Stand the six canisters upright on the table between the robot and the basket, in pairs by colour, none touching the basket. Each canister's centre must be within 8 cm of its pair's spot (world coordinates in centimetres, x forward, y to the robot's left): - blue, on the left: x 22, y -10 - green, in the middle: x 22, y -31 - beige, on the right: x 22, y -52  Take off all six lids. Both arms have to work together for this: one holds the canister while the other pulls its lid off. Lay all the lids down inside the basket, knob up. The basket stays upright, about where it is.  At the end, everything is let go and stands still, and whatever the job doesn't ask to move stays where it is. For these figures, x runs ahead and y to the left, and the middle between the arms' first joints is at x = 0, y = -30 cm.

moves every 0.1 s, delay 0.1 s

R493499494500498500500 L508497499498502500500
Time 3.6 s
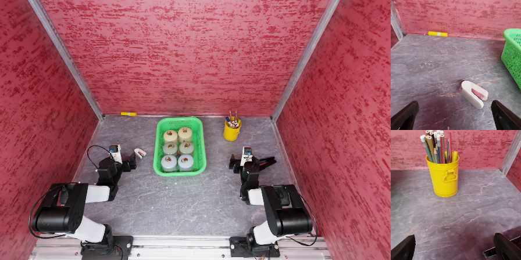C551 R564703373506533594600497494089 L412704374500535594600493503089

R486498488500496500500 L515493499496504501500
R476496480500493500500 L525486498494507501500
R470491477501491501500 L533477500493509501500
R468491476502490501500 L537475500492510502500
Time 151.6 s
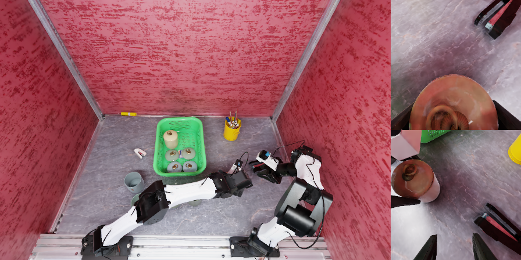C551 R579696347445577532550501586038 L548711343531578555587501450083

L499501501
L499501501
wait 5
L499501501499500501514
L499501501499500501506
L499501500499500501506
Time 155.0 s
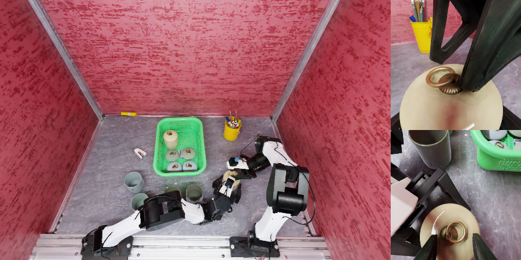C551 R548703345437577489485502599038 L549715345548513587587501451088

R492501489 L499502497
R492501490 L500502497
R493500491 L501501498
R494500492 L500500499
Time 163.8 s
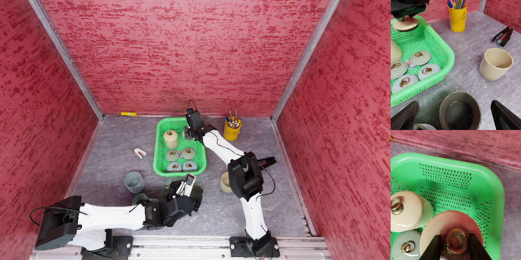C551 R496694405479574563596502529030 L501689326543546578587501451088

R495540525500514497490 L497499500
R496539523500511497490
R497529519502509497490
R497525517503507498490
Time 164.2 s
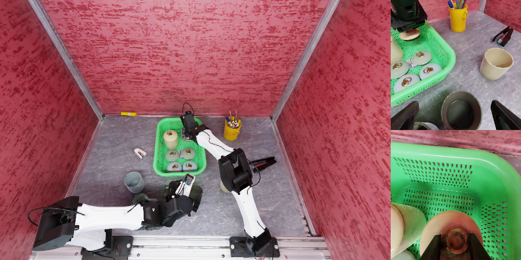C551 R494706410486578561598502519030 L500689326542547578587501451088

R497522516504506498490
R495520517505505498490
R495521517505505498490
R497517515505504498490
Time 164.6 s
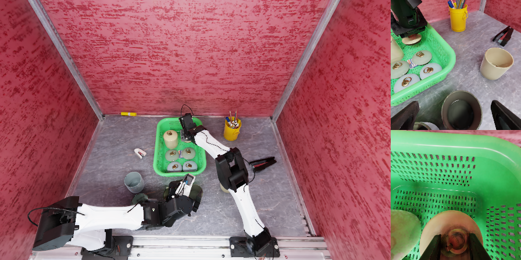C551 R493711411488580559599502517030 L500689326542547578587501451088

R497515513505503498490
R498512511505502498490
R498512512506501498490
R498515512505501498490
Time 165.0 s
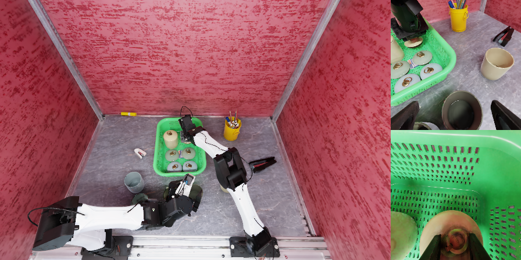C551 R493714412489581558599502517030 L500689326542546578588502452088

R498518511505500498490
R499519510505500498490
R498517510505500498490
R499516509505500498490
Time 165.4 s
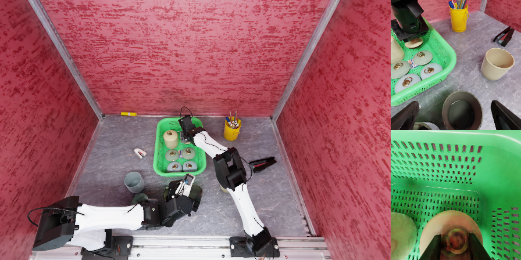C551 R493716412488580558598502517030 L500689326542546578588502452088

R499514509504501498490
R499514509504501498490
R499514509504501498490
R499514509504501498490
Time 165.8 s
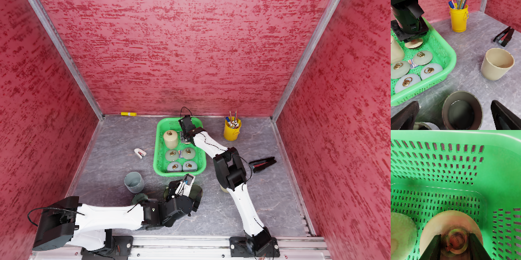C551 R493716412488580559598502518030 L500689326542546578588502452088

R500512508504501498490
R501505507504501499490
R501498506504501499490
R501497504
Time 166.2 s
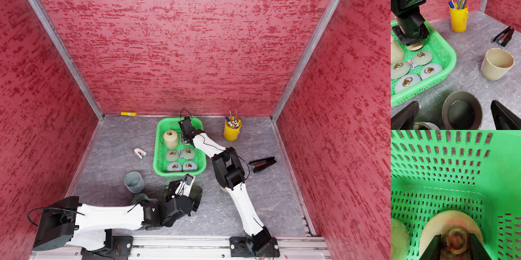C551 R493720414489579560598500517030 L500689326542546578588502452088

R501498501
hold
hold
hold
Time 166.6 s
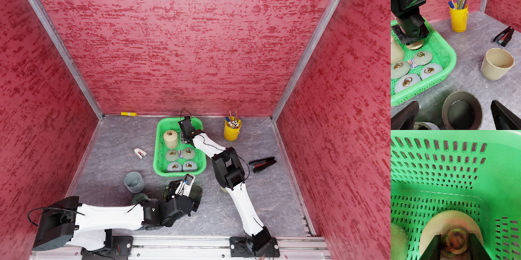C551 R493720415490578562599499517030 L500689326542546578588502452088

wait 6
R499498499
R499498499
R499498499
hold
hold
hold
R500498500500500501514
R500498500500500501509
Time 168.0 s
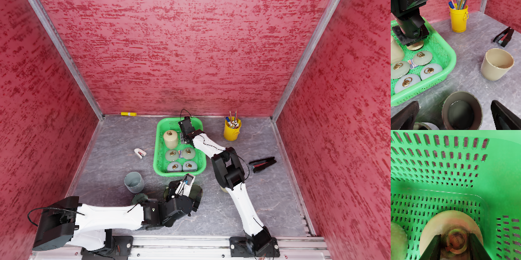C551 R493720414490578562599499517031 L500689326542546578588501452088

R500498500500500501506
hold
hold
hold
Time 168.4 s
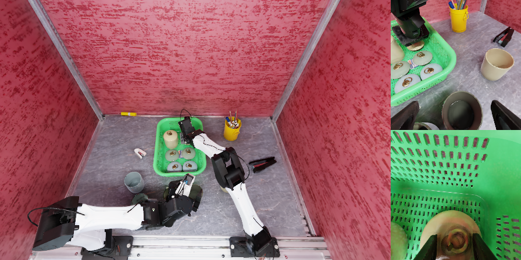C551 R493720414490578561599499517038 L500689326542546578588501452088

R499498500
R499490502500499500500
R498483503500497500500
R494467502500495500500
R491452502500493501500
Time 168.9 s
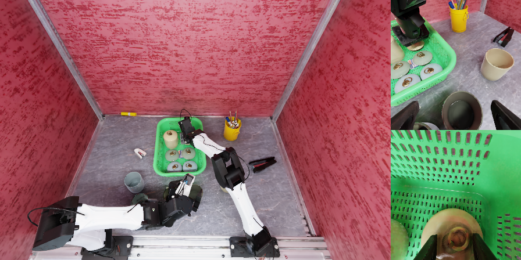C551 R492719414489579560598499518038 L500689326542546578588501452088

R486441495501490500500
R484437487500487500500
R484446477500482499500
R481455472500478499500
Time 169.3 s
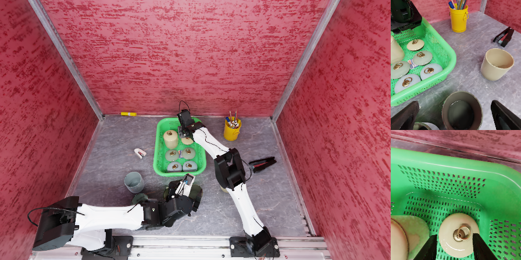C551 R489704414483578560597500526038 L500689326542546578588501452088

R477469470500475499500
R475484471499475498500
R480498479498481498500
R481508483498484498500
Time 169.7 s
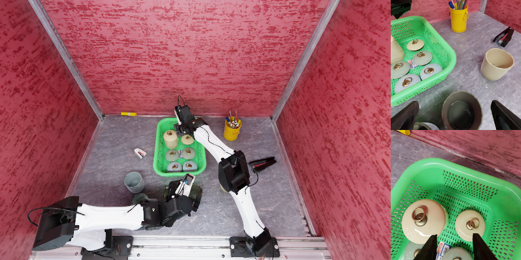C551 R482692407470576557589500546038 L500689326542546578588501452088

R483511487498488498500
R483510490499489499500
R482508493500491499500
R485508495500492500500
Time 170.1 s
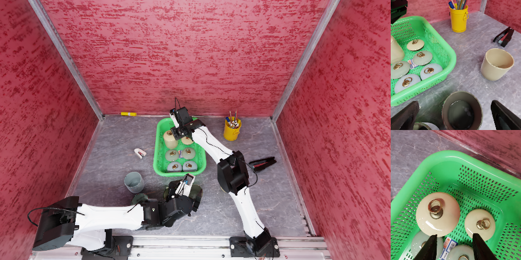C551 R478694403465578552583500556038 L500689326542546578588501452088

R487509497500494500500
R488511499499495500500
R488512499499495500500
R486513499500494500500
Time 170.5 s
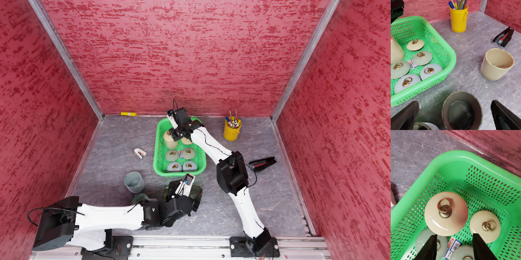C551 R476694401462578551580500559038 L500689326542546578588501452088

R485515500500494499500
R487515501499496499500
R490515502499497499500
R493516502
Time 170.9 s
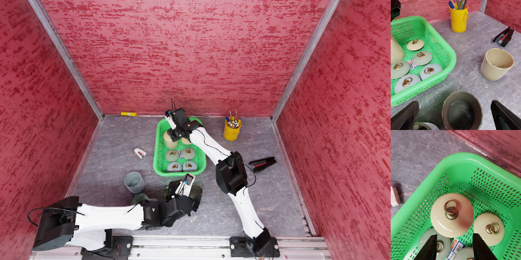C551 R473693401461577550578500562038 L500689326542546578588501452088

R495516502
R495517502
R495516502
R497516500
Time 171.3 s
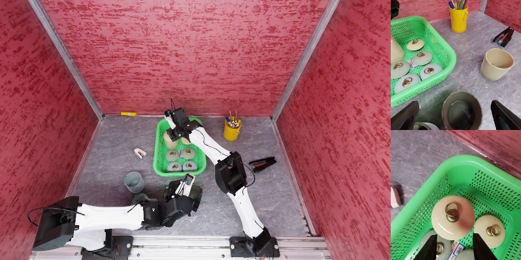C551 R472694401460577550578500563038 L500689326542546578588501452088

R498511499
R499503499
hold
R499498500
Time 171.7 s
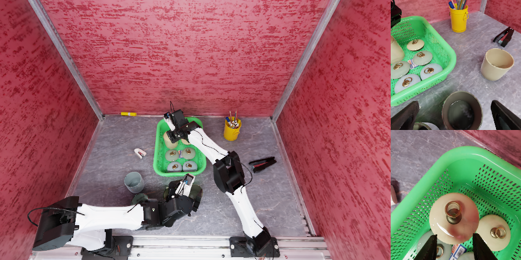C551 R472698401461579548577500563038 L500689326542546578588501452088

hold
hold
hold
R497502504500500501540
R494505507500500501540
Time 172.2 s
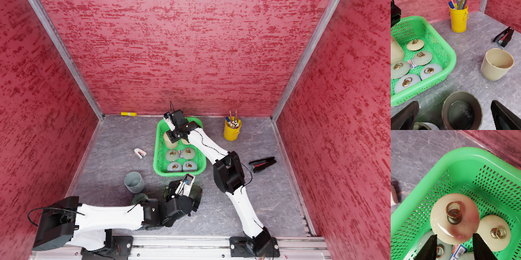C551 R472697401460578548577500564047 L500689326542546578588501452088

R490512511500500500532
R488521512499500499511
R492521508498500499506
R496524503
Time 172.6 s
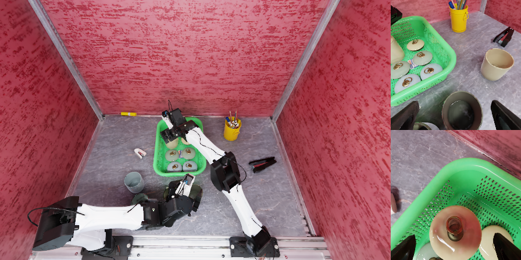C551 R468699405459577549577500564088 L500689326542546578588501452088

R500521501
R499517502
R499519503
R499520502
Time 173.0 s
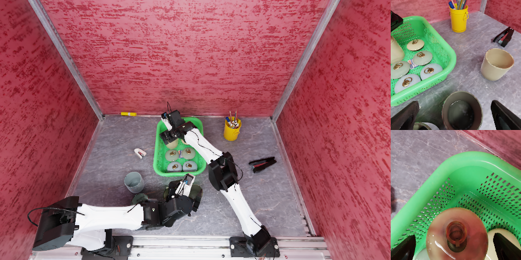C551 R467703406459578548577500564088 L500689326542546578588501452088

R499521501
R500520501
R500519501
R500520501
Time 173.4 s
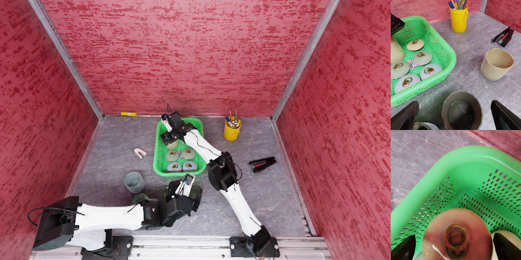C551 R467706406459578548577500564088 L500689326542546578588501452088

R500519500
R500514501
R499510501
R499508501
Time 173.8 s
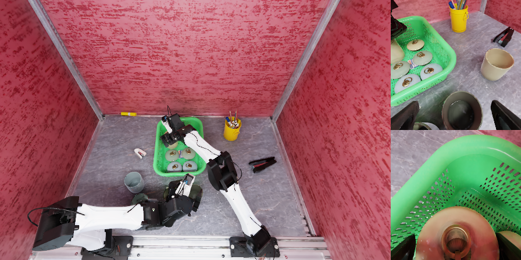C551 R467709406460578548577500564088 L500689326542546578588501452088

R500508501
R500508501
R500509500
R501509500
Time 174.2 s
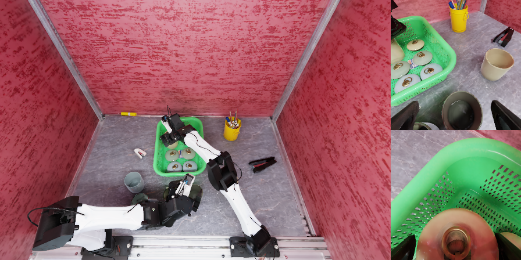C551 R467709406459578548577500564088 L500689326542546578588501452088

R501508499
R500503500
hold
hold
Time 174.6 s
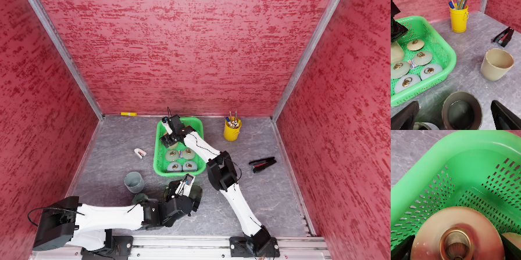C551 R467711406460578547577500564088 L500689326542546578588501452088

hold
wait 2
R500499501500501500460
R500499501501501500460
R500499500500500500460
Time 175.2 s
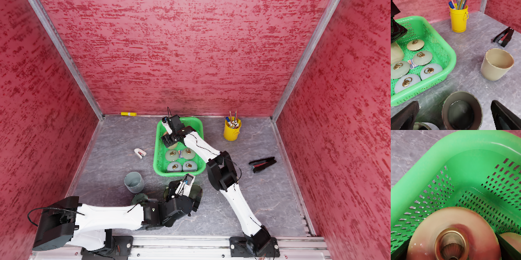C551 R467711406460578548577500564081 L500689326542546578588501452088

R500499500500500500460
R500499500500500500460
R499490504502500501490
R498482507504500503490
R501467507505499503490
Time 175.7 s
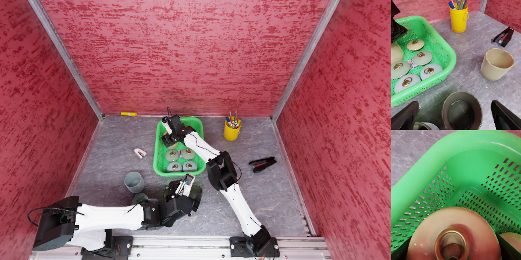C551 R467711406460578548577501564081 L500689326542546578588501452088

R503453507505499504490
R504444507506499504490
R504433503507499505490
R507430498507499505490
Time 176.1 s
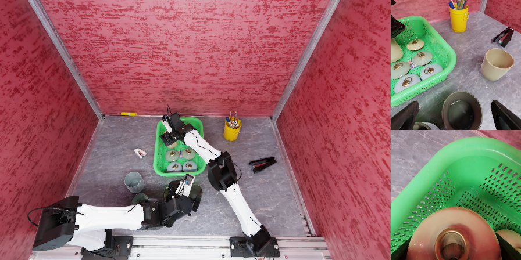C551 R467707406460579547577501564081 L500689326542546578588501452088

R511426491506499504490
R510426494507499505490
R506424499510499507490
R503429503511499508490
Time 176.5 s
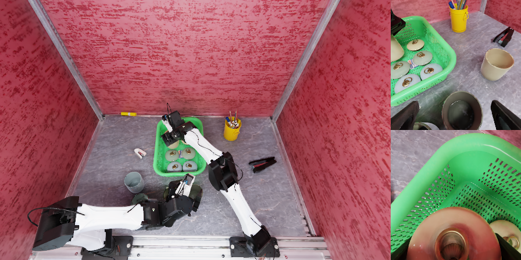C551 R469704403462581544577501564081 L500689326542546578588501452088

R502438504510499508490
R507434495509499507490
R512425487508498506490
R511427489509499506490
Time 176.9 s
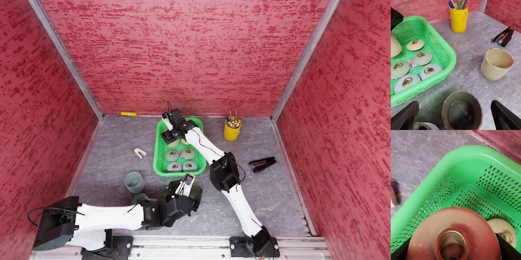C551 R470699401461581545577501564081 L500689326542546578588501452088

R511423487509498506490
R508440491508499505490
R514449483508497505490
R519453476509495506490
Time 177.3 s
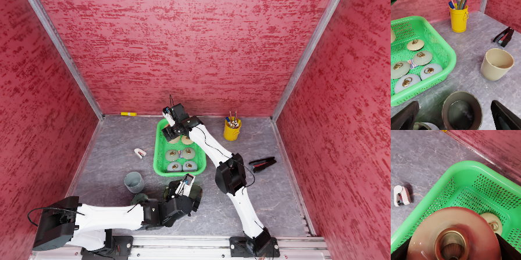C551 R472685398459578548577501564081 L500689326542546578588501452088

R518454478509495507490
R517444482512494509490
R516439486513494510490
R521448479511493508490
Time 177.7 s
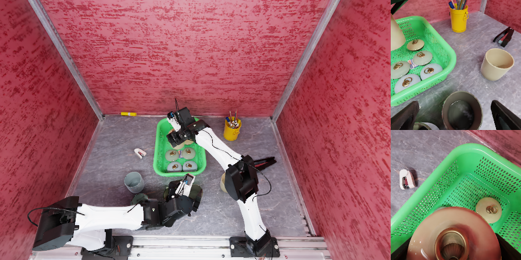C551 R480684388458579544574502567081 L500689326542546578588501452088

R524455475509492507490
R525462473509491506490
R525466472508490505490
R524468472508490505490
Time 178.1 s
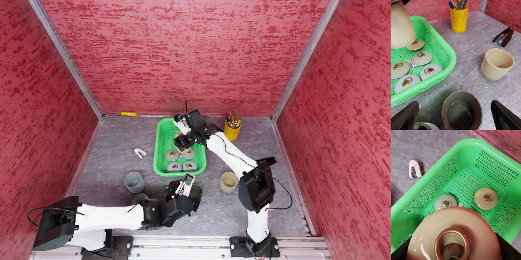C551 R489679379455579542571503571081 L500689326542546578588501452088

R524469472508489505490
R525470471507489505490
R526472470507489505490
R527474468506489504490
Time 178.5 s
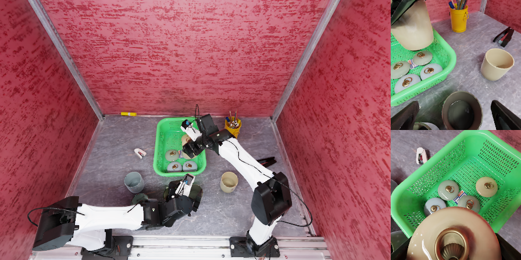C551 R498677370452578539565503576081 L500689326542546578588501452088

R527478464505489503490
R528480462504489502490
R528483461503488502490
R528484461503488502490
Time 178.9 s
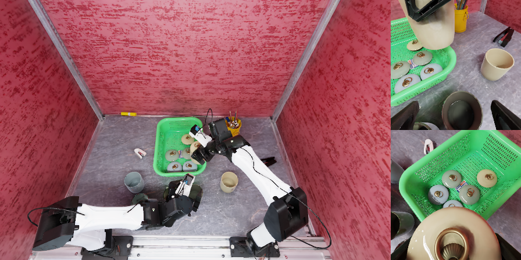C551 R508674360449578537560502580081 L500689326542546578588501452088

R528486461502488502490
R528488459502488502490
R527490458501487502490
R525492457501487502490 L504500499501502500500
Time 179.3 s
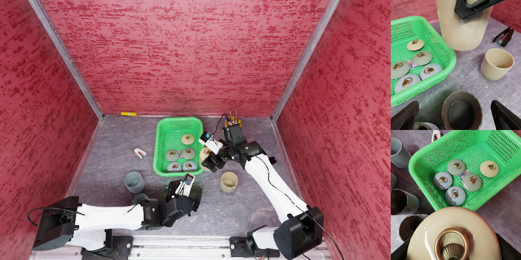C551 R518672351447578533554501584081 L500689326542546578588501452088

R524494456500486502490 L508501498501504499500
R523498455500486503490 L516502495503510498500
R522500454500485503490 L522504492504515498500
R521504454500484503490 L528507487505520498500
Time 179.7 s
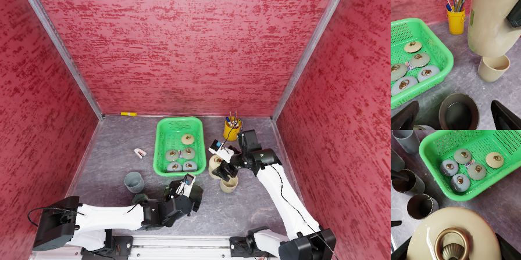C551 R528672341446579530548500588081 L501688326546544577586500449088

R519506454500482504490 L534506483506523497500
R518511455500481504490 L537507480507525496500
R517514454499480505490 L537506478507526495500
R513519456499479505490 L539505477507527493500
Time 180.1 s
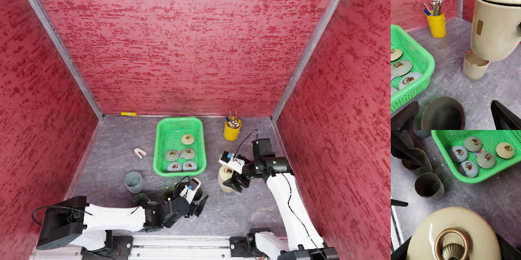C551 R538676331444580524538499592081 L508691322561540569575500434088

R511521458499478506490 L541503475507527492500
R508525462500478507490 L543502477507527491500
R507527465500478507490 L544502478507526491500
R504530471499480508490 L545502481506524491500
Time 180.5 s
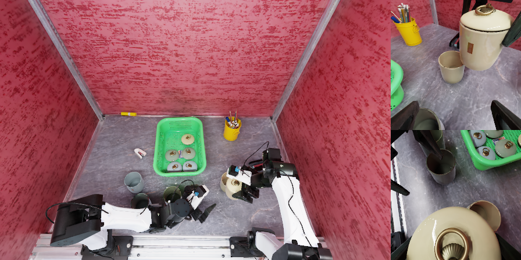C551 R545685323443581515524499597081 L519694316577533554558500418088

R503532476499482508490 L547500485505521491500
R499533482499485508490 L545494490505518491500
R497532487500488508490 L539489494505514491500
R495521491500492507490 L526489496504510492500
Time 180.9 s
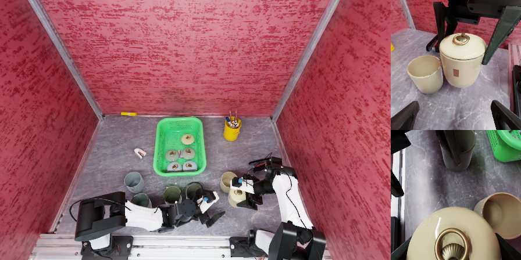C551 R549697319440580505508501600081 L530698312587529540542499409088

R494517493500495507490 L516492498503507495500
R493514493500497506490 L510495499502505496500
R493516490498498507490 L508496500502503497500
R492514489496498507490 L508497500502503498500
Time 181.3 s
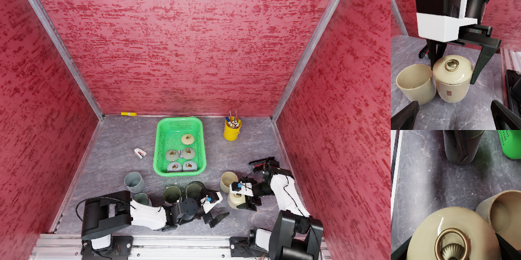C551 R550705319440580504502497600081 L533696311590525535537499407088

R492508489496499507490 L507498501502502498500
R492504489496499507490 L506499501
R492503486496500506490 L503499501
R492504484495500506490 L502499500
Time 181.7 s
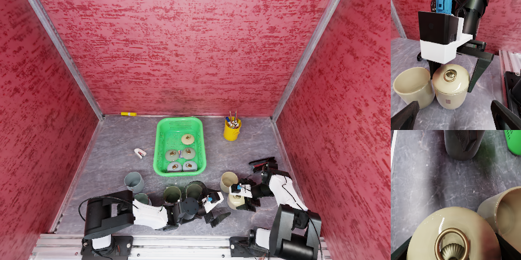C551 R550709320440580504501496600081 L535696311591523534535499406088

R492505483494500506490 L501498500
R492504483494500506490
R493504484494500506490
R493502484494500506490
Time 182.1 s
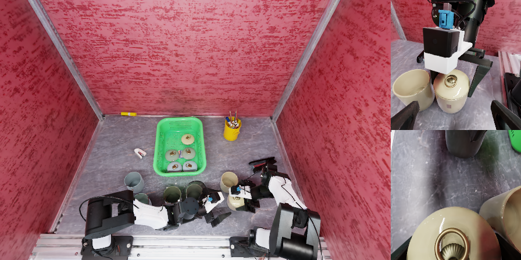C551 R550711319440580504500495600081 L536695311592522534535500406088

R492502484494500506490
R492502484494499505490
R492502484494499505490
R492502484494499505490
R492502484494500505490
